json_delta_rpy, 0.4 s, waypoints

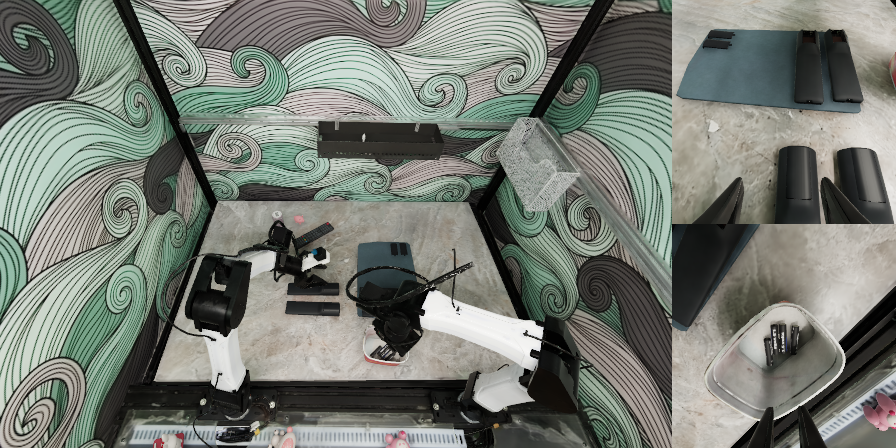R 130 -92 128, 1 -3 -100, -77 -64 1, 18. L 356 95 75, 5 -83 -56, -100 -6 -1, 53. Camera -119 64 901, 64 -1 -77, 1 -100 2

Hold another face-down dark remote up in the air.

{"right": {"rotation": {"roll": -0.1, "pitch": 0.0, "yaw": 0.1}}, "left": {"position": {"x": -15.1, "y": 28.3, "z": -1.8}, "rotation": {"roll": -4.0, "pitch": 0.8, "yaw": -2.9}, "grip": 0.54}}
